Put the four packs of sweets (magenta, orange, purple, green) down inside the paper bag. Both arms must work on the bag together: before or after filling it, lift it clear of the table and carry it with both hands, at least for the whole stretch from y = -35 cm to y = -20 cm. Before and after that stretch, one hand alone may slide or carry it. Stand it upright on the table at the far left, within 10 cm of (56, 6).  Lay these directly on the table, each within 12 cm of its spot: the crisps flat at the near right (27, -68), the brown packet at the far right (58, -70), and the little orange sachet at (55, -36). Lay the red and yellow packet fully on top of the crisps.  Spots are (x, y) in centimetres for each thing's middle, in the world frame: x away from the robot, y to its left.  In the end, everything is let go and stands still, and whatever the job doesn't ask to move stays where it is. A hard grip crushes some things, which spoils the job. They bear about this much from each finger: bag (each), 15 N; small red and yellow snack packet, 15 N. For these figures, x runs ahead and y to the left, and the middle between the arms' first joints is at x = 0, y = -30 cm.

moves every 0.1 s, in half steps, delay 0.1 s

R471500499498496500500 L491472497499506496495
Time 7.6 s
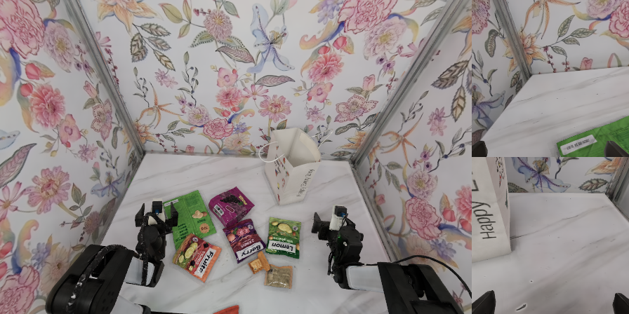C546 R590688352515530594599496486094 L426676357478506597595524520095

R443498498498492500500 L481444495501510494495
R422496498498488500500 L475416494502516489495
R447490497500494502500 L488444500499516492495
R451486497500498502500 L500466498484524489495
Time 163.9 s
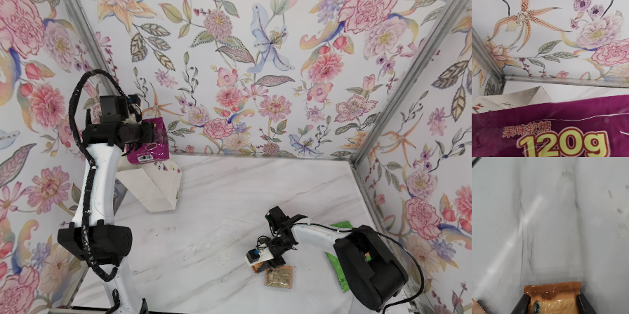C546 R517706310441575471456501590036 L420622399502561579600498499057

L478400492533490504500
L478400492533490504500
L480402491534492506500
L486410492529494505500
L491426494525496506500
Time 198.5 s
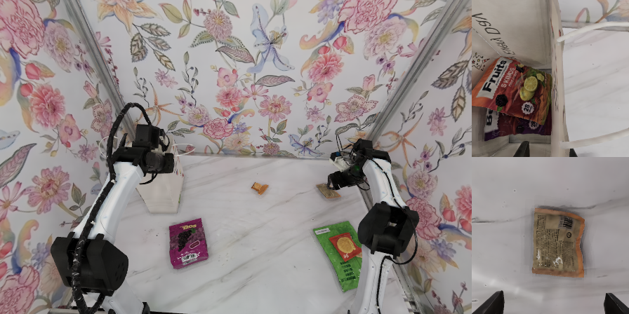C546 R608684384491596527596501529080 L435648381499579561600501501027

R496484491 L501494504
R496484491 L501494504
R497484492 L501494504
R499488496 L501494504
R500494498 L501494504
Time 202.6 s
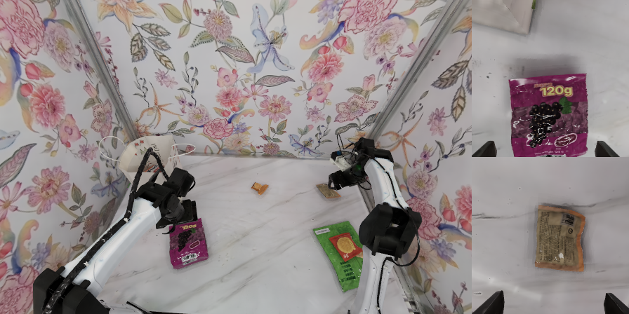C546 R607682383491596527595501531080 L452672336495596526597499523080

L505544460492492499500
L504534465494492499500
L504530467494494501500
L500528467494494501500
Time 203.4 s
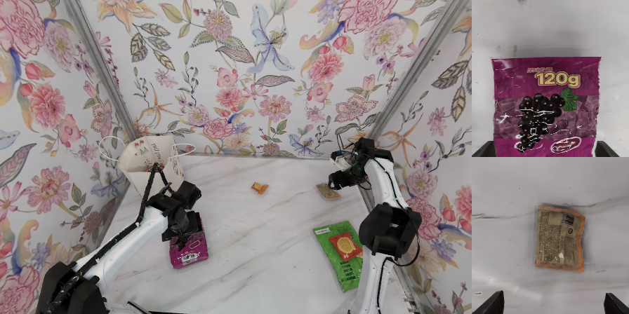C546 R607682383491596527595501531080 L454682332495597522596499527080

L496520468494498503500
L495514470494498503500
L493510473494498503500
L492506475
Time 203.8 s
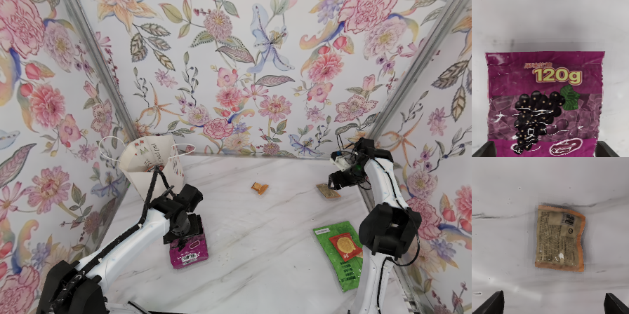C546 R607682383490596527595501531080 L455683331495598521596499528080

L492506475
L492506475494500503500
L492506475494500503500
L492504477
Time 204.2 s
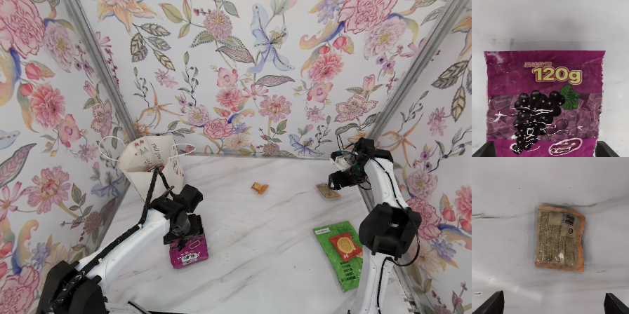C546 R607682383490596527595501531080 L455684330495598520596499528080

L493502483
L494500489
L495502493
L497502496
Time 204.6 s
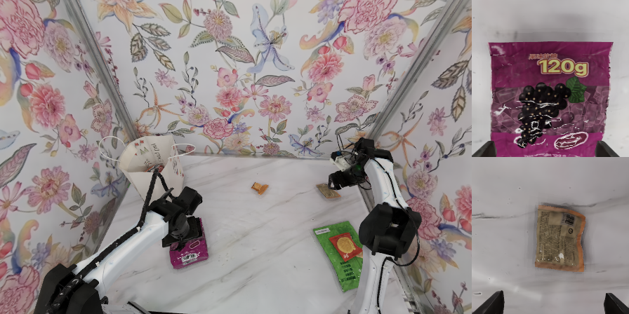C546 R607682383490596527595501531080 L454684328494598519596500528080

hold
hold
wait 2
L494518521500510500500
L487536541500518500500
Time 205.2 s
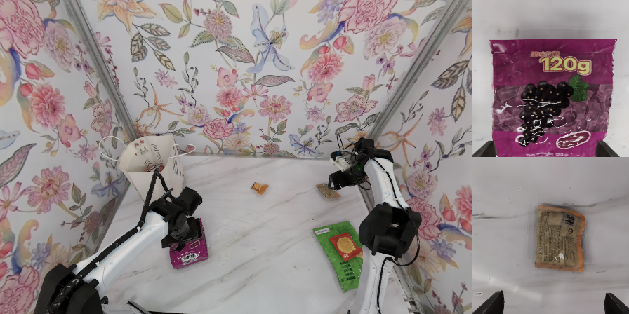C546 R607682383491596527595501531080 L454684328494598519596500528080

L489536541500518500500
L492544544500520500500
L497544543502522500500
L497540543502520498500
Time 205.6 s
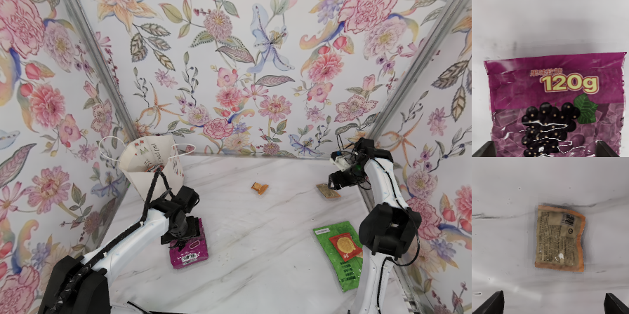C546 R607682383491596527595501531080 L452690333495598519598501521080

L500542535502514498500
L503538526502510498500
L503536520502508498500
L503528516502506498500
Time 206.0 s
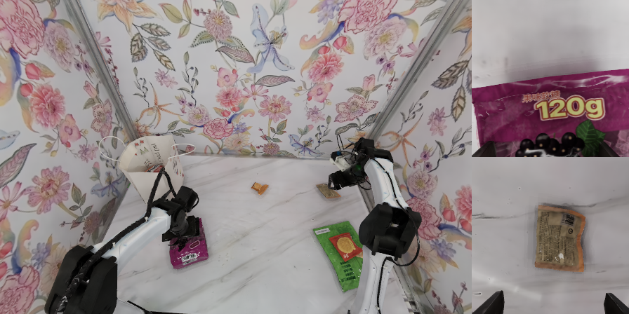C546 R607682383491596527595501531080 L451695335496598519599501516080

L501524516
L500524514
L500526514
L500530512
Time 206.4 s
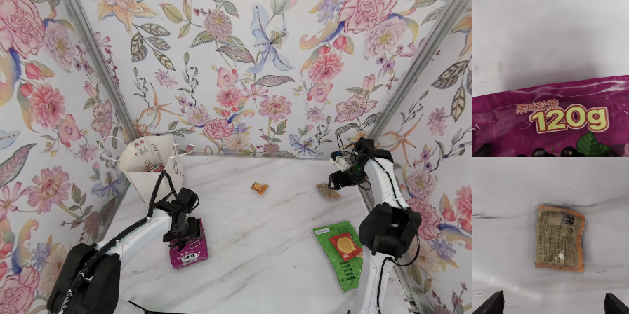C546 R607682383491596527595501531080 L451697336496598520599501515080

L500530512
L499526508
L499522504498502500495
L498520502496502501495
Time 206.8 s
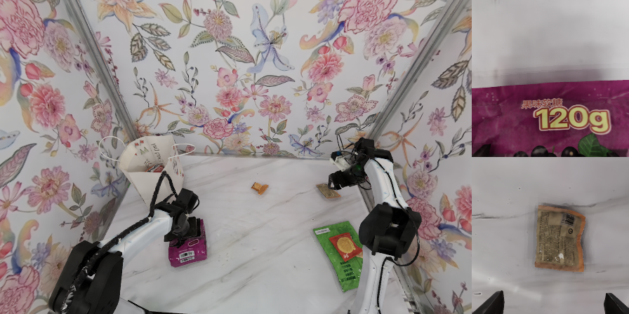C546 R607682383491596527595501531080 L452698337497598522599500515079

L498520500494502501495
L498518500496502501495
L498516500496502501495
L496512501496502501495
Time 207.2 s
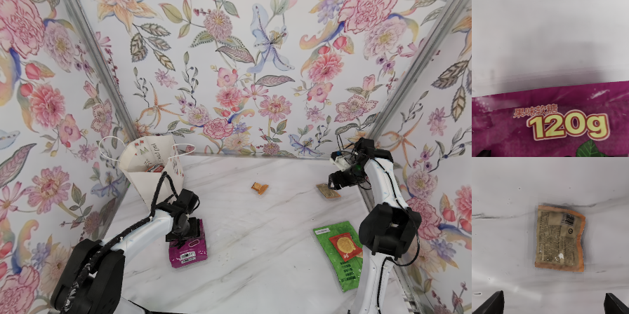C546 R607682383491596527595501531080 L452700337497598521599500515071

L496506501498502500495
L498502500498500500495
L500500500500500500495
L502500500500500500495
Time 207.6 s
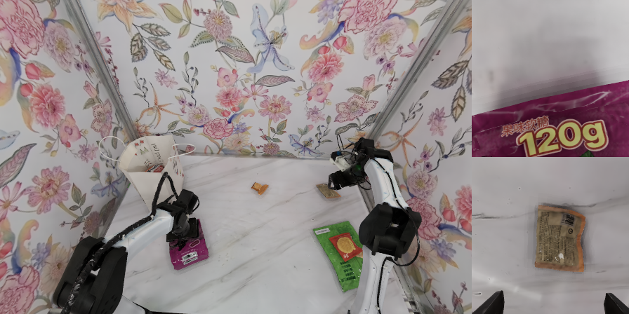C546 R607682383491596527595501531080 L451701337497598519599501514065

L500500500500500500495
L500500500500500500495
L500498500500500500495
L500498500500500500495
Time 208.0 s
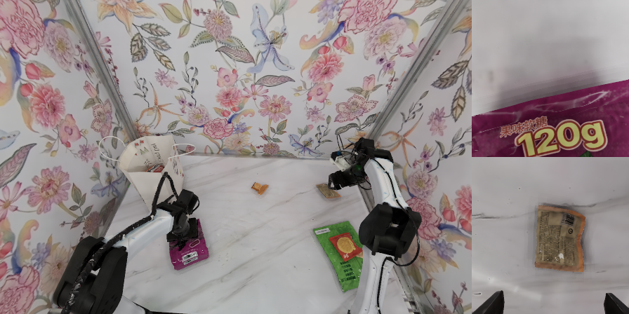C546 R607682383491596527595501531080 L451701337497598519599501514059

L500500500500500500495
L502498500500500500495
L500500500
L500498500
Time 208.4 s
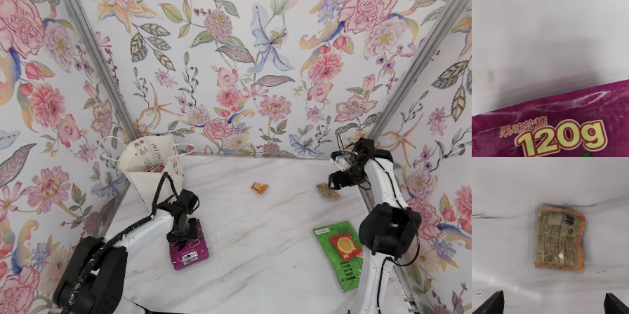C546 R607682383491596527595501531080 L451701337497598519599501514057

L500500500500500500508
hold
hold
hold
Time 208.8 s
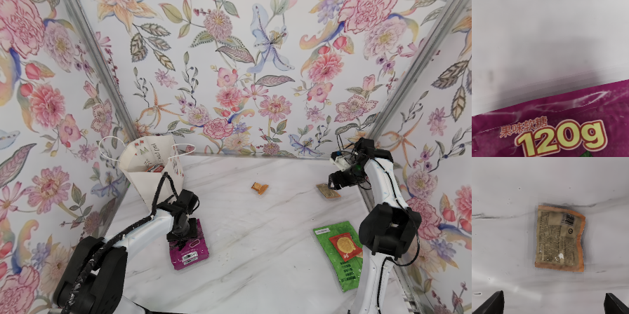C546 R607682383491596527595501531080 L451701337497598519599501514057

hold
L500486500
L500472500
L501436494
L503400491
L496360491518504499500
L489338484528508499500
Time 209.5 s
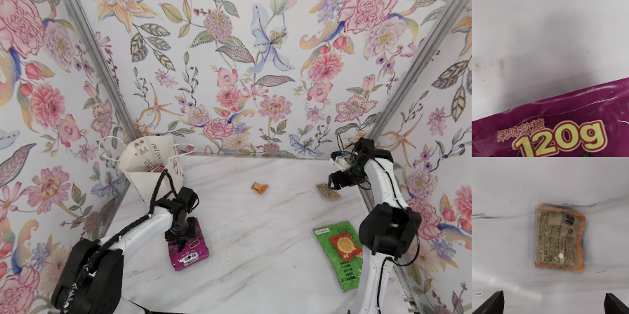C546 R607682383491596527595501531080 L451692336496598518599501514056

L472334481535512504500
L461340485538516507500
L453346498542518509500
L448346507545518510500
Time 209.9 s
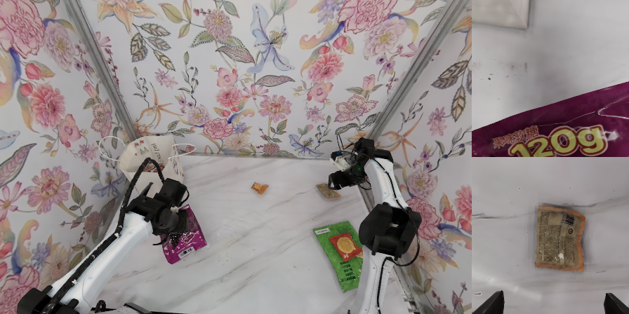C546 R607682383491596527595501531080 L447668333499594535600499507056

L445342520546518510500
L446340530551520511500
L449342546551520511500
L455344555550522509500
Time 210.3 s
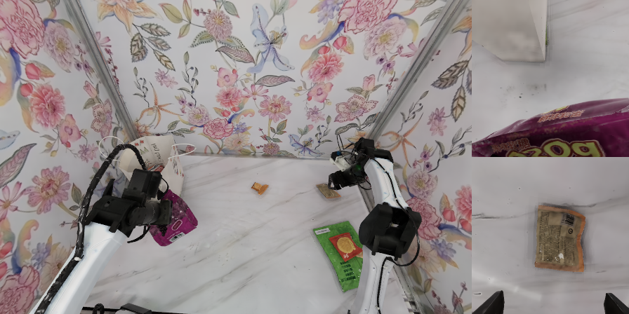C546 R607682383491596527595501531080 L438647336497584554600503501055

L462348572550522509500
L465356588548522510508
L469372601545522510500
L469374609543522511500
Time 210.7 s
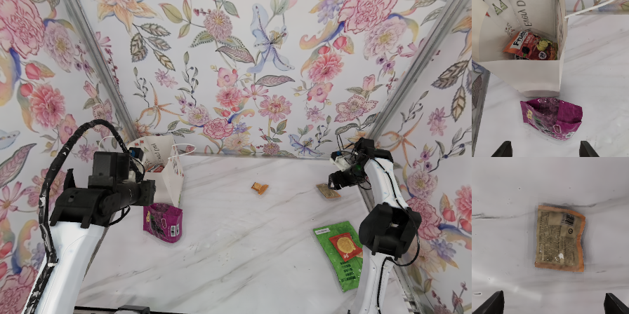C546 R607682383491596527595501531080 L429628347497572569600507496054

L500500500500500500508
L500500500500500500500
L505510483
L495470509510498500508
